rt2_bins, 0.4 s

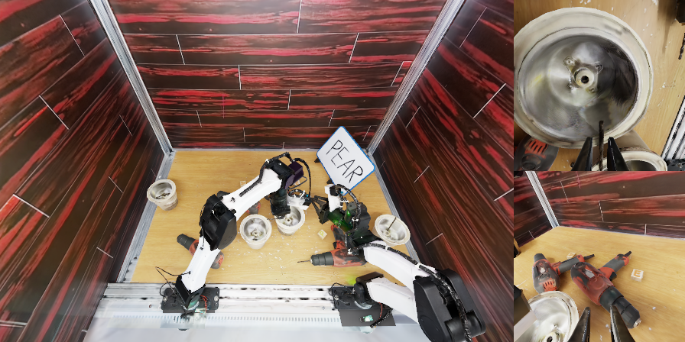R 313 -162 168, 81 55 -23, 52 -84 -17, 19. L 264 -23 134, -13 -8 -99, -99 -6 13, 12. Camera -134 62 897, 63 0 -78, 0 -100 -1

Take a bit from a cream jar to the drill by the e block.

0 130 119 128 128 128 126 206 126 127 121 129 128 128 222
